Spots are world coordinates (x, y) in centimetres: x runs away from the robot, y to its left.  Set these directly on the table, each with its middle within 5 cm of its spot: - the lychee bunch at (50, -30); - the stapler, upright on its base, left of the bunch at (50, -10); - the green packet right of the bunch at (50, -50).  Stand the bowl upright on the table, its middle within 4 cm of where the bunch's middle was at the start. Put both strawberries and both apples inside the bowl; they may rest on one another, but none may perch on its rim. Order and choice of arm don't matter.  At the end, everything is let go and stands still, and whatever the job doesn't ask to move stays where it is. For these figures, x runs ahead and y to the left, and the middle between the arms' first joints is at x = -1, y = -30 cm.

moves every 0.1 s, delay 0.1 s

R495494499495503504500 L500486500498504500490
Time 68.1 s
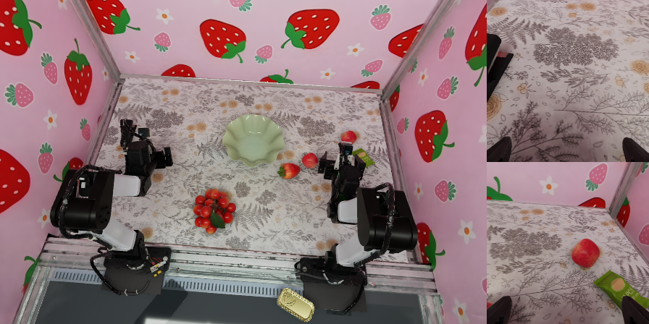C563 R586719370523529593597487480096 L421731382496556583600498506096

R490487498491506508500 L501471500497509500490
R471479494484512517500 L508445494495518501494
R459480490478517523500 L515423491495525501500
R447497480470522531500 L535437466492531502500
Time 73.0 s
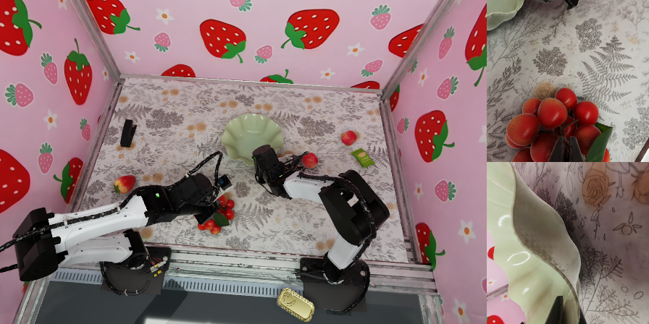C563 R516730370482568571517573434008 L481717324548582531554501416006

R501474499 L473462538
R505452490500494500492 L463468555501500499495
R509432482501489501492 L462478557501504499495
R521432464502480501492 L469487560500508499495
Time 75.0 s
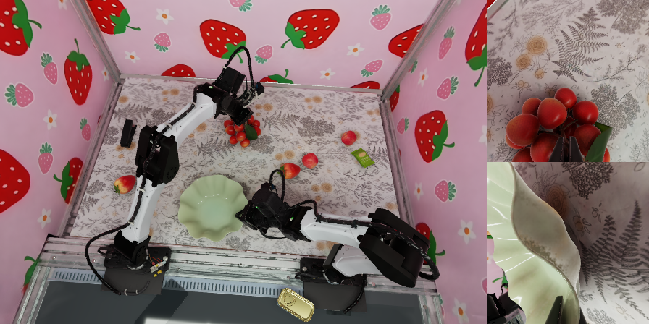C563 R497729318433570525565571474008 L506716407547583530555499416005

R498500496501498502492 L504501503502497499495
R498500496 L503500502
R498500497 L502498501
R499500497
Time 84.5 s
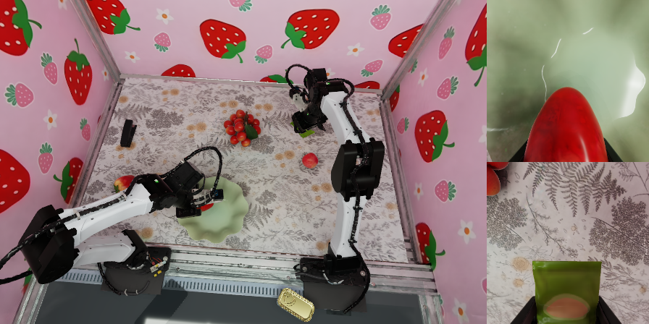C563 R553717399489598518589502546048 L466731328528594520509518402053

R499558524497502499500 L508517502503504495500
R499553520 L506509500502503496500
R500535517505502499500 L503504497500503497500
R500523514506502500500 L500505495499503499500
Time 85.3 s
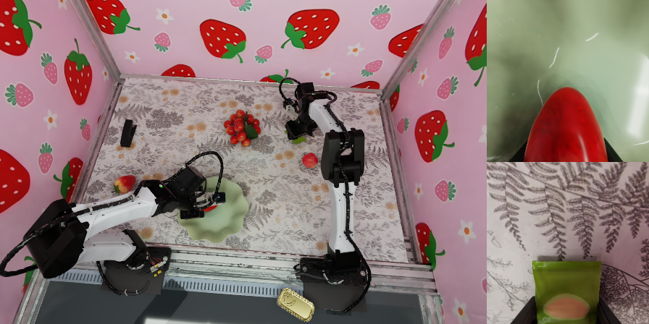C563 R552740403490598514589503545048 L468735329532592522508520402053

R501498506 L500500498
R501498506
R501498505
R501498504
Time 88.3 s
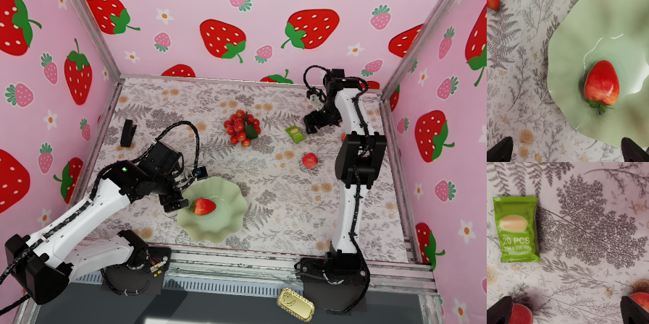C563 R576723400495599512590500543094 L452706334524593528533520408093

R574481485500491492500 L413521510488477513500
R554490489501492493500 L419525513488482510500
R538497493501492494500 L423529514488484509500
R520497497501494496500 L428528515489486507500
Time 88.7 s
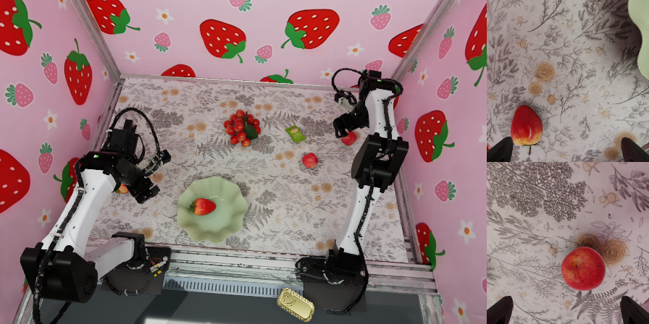C563 R600721395501600509589495545094 L419713340504598520564513425093

R507495500502494497500 L433525518491487506500
R504494502502496498500 L448517516494491505500
R504494502502497498500 L460509517497494505500
R503493502502498499500 L477499513500499505500
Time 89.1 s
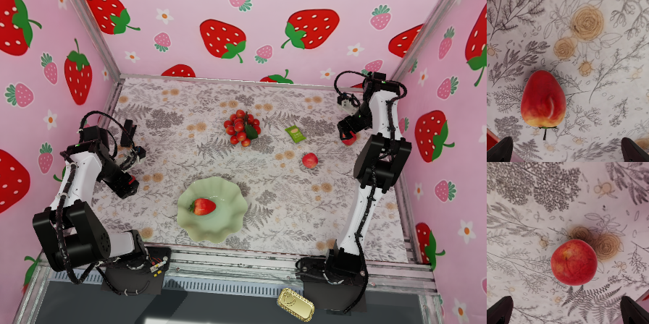C563 R601722394501600509587495548094 L403721343499599511575508434093

R503493502502498499500 L487496509501500504500
R503493502 L494497504
R503493502 L495497502
R502493502 L496497501
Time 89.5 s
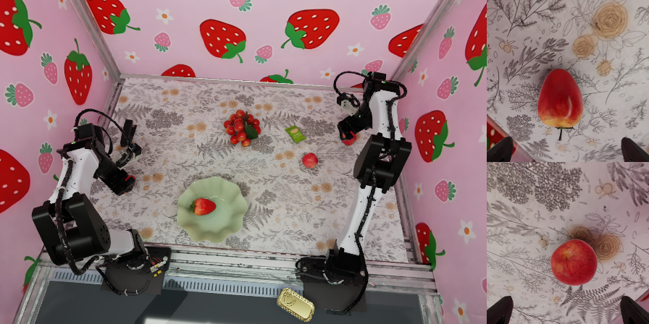C563 R601722394501600509586494550094 L400721346497599513575511435093

R501493502 L496498501
R501494502 L497498501
R501494501 L498499500
R501495501
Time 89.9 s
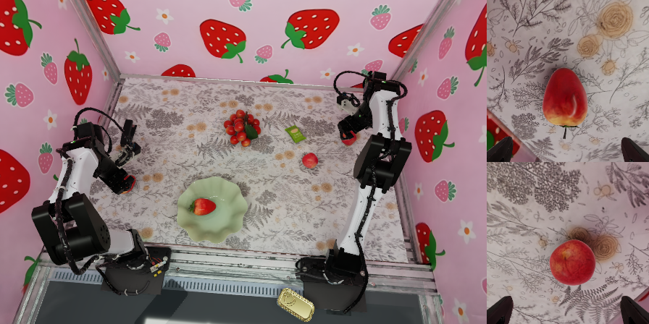C563 R601721395502600509586494551094 L399720346495599513575512435093

R500496500 L500501497
R500496500 L501501498
R500497500
R500497499
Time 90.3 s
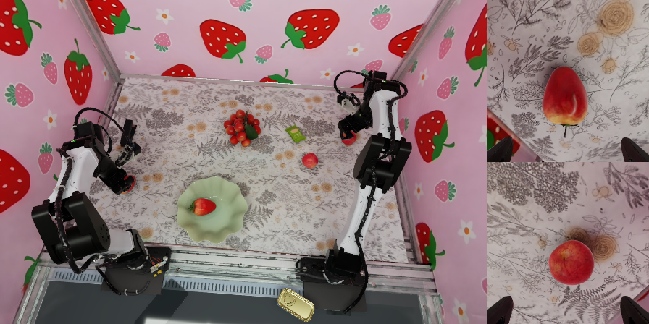C563 R601721395502599510586493551094 L399720346495599512575512435093

R500498500
hold
hold
hold
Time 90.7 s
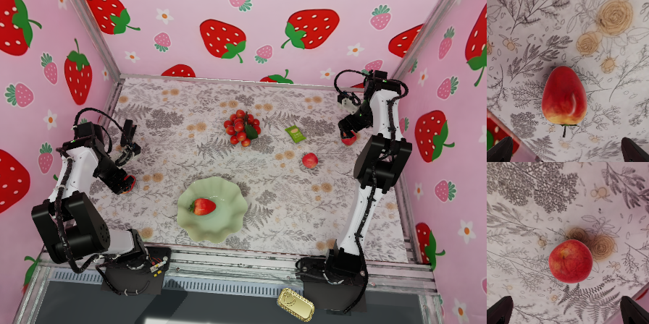C563 R601720395502599511586493551094 L399720346495599511575511435093

hold
R501511502500501500495 L499509503500496499495
R502520504500501500495 L497519506500492499495
R502531506500501500492 L497529508501491498492
R502539506499501500492 L497536508501490499492
R502542506499501500492 L498536505501493499492
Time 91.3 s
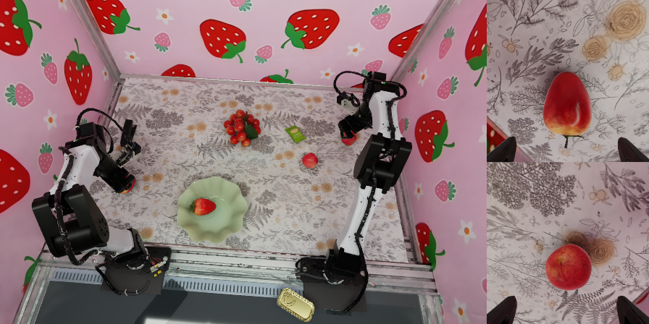C563 R602723396502599512586492550084 L398726348496599510578510439084

R502543506499501500492 L498533505502495499492
R502545504498501501492 L498528505502497500492
R501545503497501501492 L498526504502497500492
R501540501496501501492 L499519503502498500492
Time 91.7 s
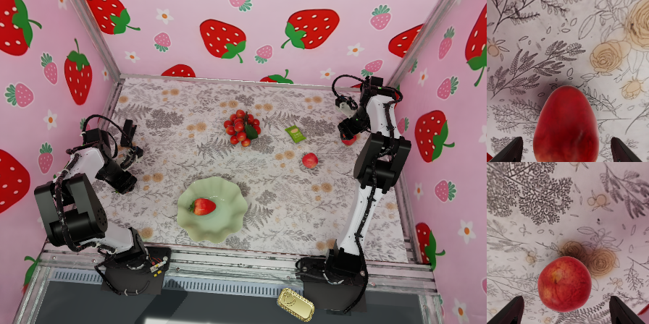C563 R602729398503599515586490550073 L397734349496599510580509441073

R500535499495501501492 L500512500502498500492
R500531497495501501492 L501507499501498500492
R499528495495501501492 L501506497500498499492
R499528495495501502492 L502506495500498499492
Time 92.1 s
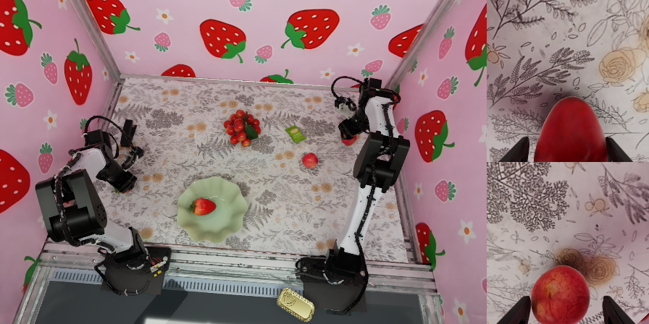C563 R603730400504599516586489550061 L397736350495599512580511441062

R499528494494501502492 L502506495500499499492
R499525495495501502492 L502505495500499499492
R499517496496500501492 L502504496499499499492
R499514496497500501492 L503491495499499499492
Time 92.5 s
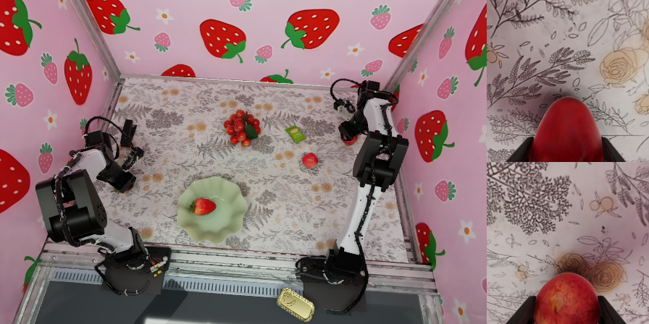C563 R603734399503599514586490550052 L397737350495599512581511442056

R499513496497500501492 L503478494499499499492
R498501495497500501492 L513464478498495497495
R497489494497500501495 L522451465498492496495
R486476479498495501495 L534450450498488494506
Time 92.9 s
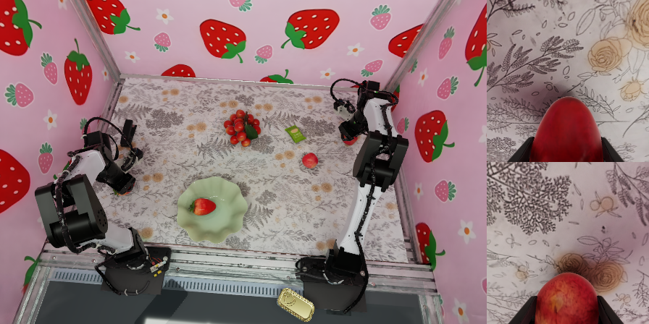C563 R603734399503599514586490550051 L399731345495599510584509446055

R474463466499491500506 L543457438496486491500
R460459447500485500500 L554466432493484488500
R450456441503480500500 L560474428490482486500
R444455446508477500500 L567475434489481486500
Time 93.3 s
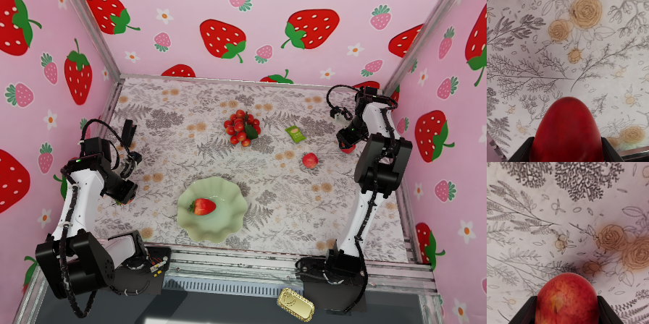C563 R596731385501600507583495556051 L410718331499599514589507456055

R445457453511477500500 L570473439489479486500
R442461458511477501500 L572471449490476486500
R439465460510477501500 L571466459492471487500
R433467464509477502500 L572461474494467488500
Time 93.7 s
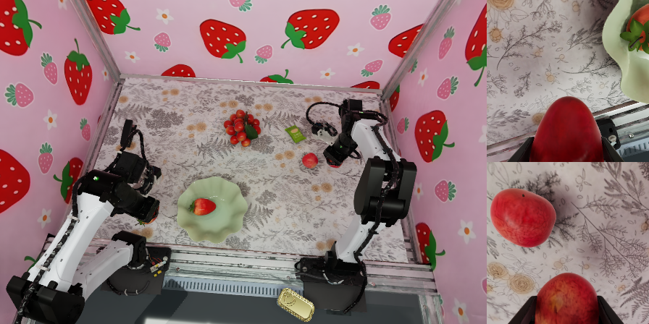C563 R578721367500599510569493572051 L433710314510599508592494461055

R430467465508478503500 L574460483495465488500
R427470469507479503500 L577460497496464488500
R426473468505480503500 L578461510498464488500
R430484471504482503500 L576480524501464486500
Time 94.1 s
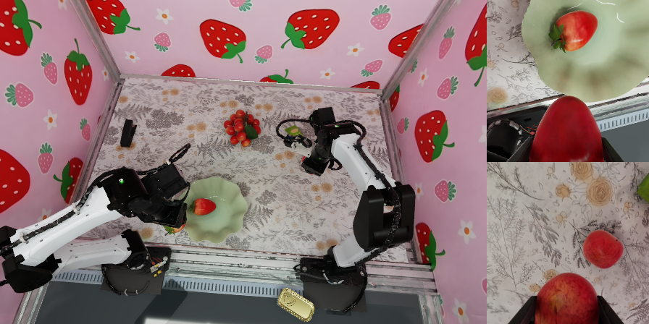C563 R551713356495598517545487588051 L460699308519598503597482485055

R436492474503484503500 L575498529504466485500
R455499482503489502500 L560528526505471484500
R469501492504493502500 L549548524507474484500
R484499499504498502500 L535563520507479486500
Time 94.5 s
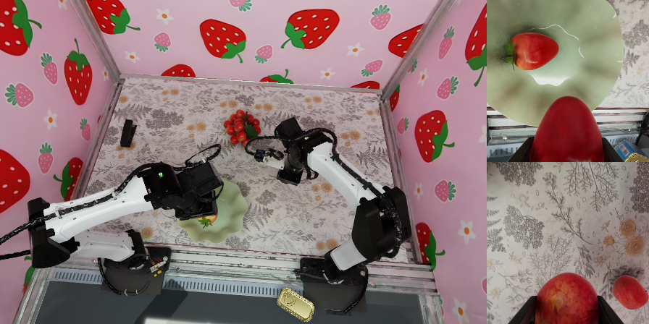C563 R534714348491598516529488595051 L477708314525596510596474514055

R493497502504500502500 L533562519507483487500
R496495502503500502500 L531549517508489487500
R497495501503499501500 L528539515508493488500
R497494501 L523526512507497489500
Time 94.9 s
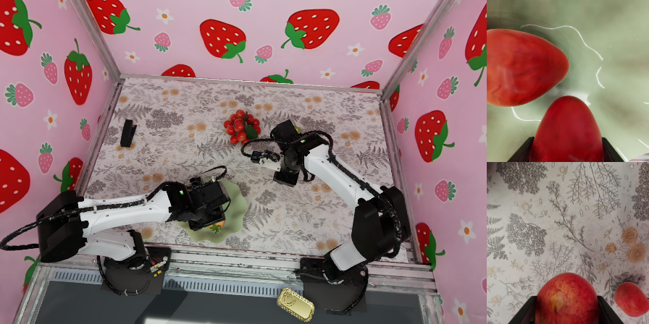C563 R533715348490598517530487594051 L480730316526595515592471527055

R497494501 L520518510507499491500
R497494500 L517506509506500493500
R498495500 L514499507505500495500
R499495500 L509498504504501497500
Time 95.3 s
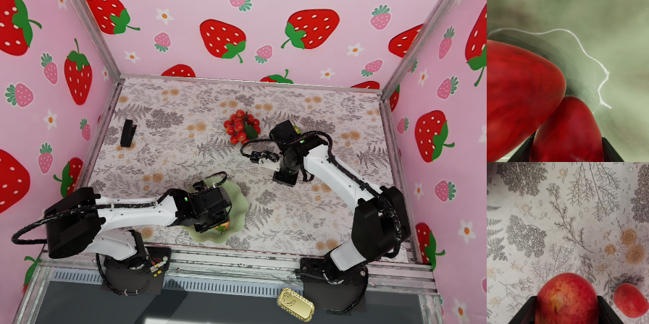C563 R532715348490598517529486595051 L483735318532593519589464528055

R500495501 L505499503503501498500
R500496500 L504499502503501499500
R500498500 L504499502
L503499501
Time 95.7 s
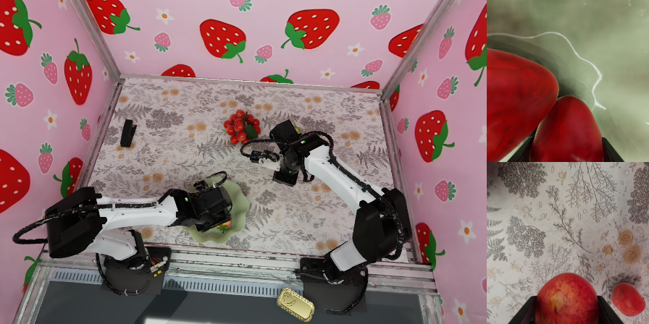C563 R532714348489598519529485594051 L484735318533592520589463528055

L502499501
hold
hold
hold
